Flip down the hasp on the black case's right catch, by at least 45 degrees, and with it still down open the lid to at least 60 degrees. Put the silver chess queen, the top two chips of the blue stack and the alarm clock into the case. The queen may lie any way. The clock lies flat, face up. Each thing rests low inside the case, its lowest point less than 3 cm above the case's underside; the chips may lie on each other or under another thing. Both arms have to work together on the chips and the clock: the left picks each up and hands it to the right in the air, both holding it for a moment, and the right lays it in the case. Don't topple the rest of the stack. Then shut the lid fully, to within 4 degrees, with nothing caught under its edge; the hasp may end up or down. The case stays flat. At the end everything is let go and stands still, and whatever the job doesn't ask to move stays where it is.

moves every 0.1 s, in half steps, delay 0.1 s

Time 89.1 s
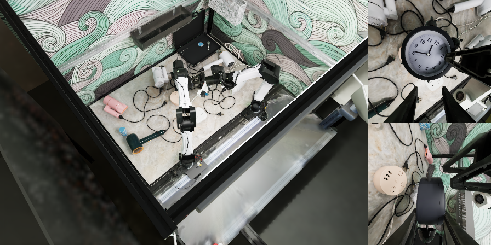C563 R516807478404529504471404502044 L506800461520592533596475512044

R553474541498510497490 L477480467519516506500
R531486563495516493490 L478484479525520507500
R520510581493520486490 L477488484527520508500
R512512589491522484490 L474484491530520508500
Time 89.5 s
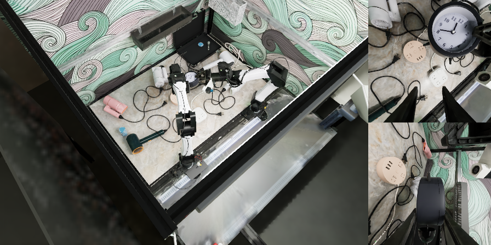C563 R523803487405529512471404505044 L502799455520591537597478503044

R506502590493522486490 L475482495533522509500
R503498593494522487490 L477480494535522508500
R504498565495516489490 L484482499528518505500
R502502567495516489490 L484480499529518507500
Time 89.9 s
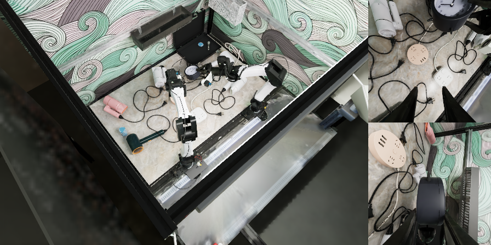C563 R525804501409534523467406512044 L498799452520587546598481492044

R502506574494518487490 L483482500529518507500
R502506591494522487490 L480486492532520507500
R504502573495520489490 L483482497526516506500
R503502571495520489490 L486480497529518507500
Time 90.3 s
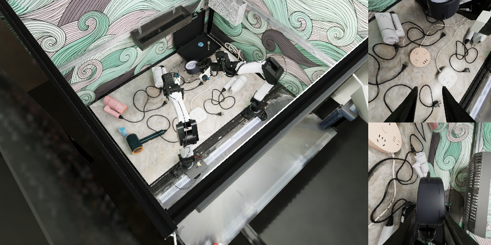C563 R525805512413539531465408517044 L495799450521582553597485483044

R501504575493520490490 L486480497529520507500
R498506592492522488490 L482484491532520507500
R502508574493520490490 L485482496526516506500
R502510574493520490490 L488480496528518505500
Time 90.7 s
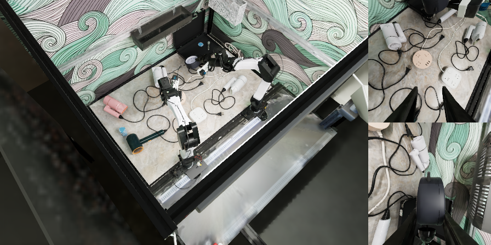C563 R524806524419543539463410522044 L492799449523577559596490475044

R499510573493520490490 L488480496531520506500
R495510591490522490490 L483484490532520507500
R499508573492520491490 L490482492526518506500
R502510574492520491490 L498478501521514505500
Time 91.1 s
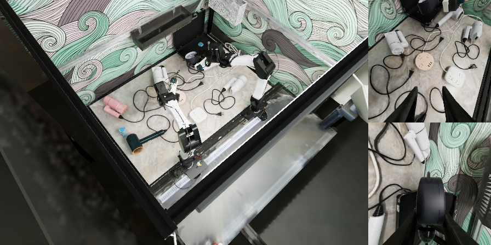C563 R523807535424547545461412526044 L489798447526572565594496467044

R499514573492520491490 L503480505516510501500
R494516589490522490490 L504486502510506500500
R499514573492520491490 L503488501509504499500
R504516573492520491490 L500488500507502500500
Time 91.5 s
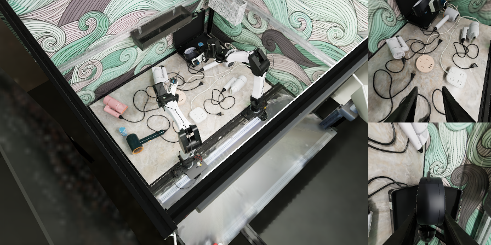C563 R521809547430550551461413531044 L490797448528569567593498463044

R502516574490522490490 L500490500507500500500
R496516590490524490490 L500492500
R501514572492520491490
R507522570490520490490
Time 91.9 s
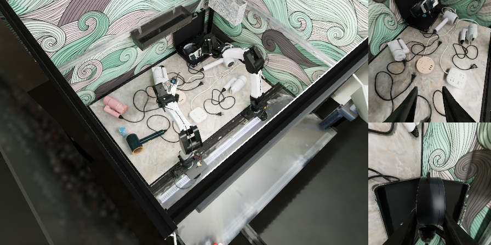C563 R519811558436552556461415535044 L490796448528567569593500463044

R506526571488522489490
R499524583490522490490
R502538574492520491490
R508552558489516491490
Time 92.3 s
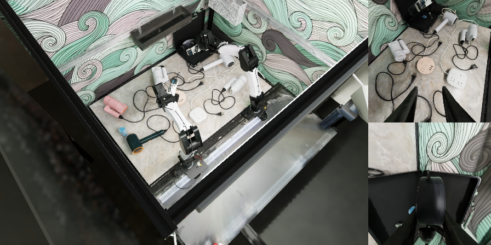C563 R517813570442555561462416539044 L490796448528567569593500463044

R506564540490512492490
R500564532491508494490
R502544520493506497490
R499530523
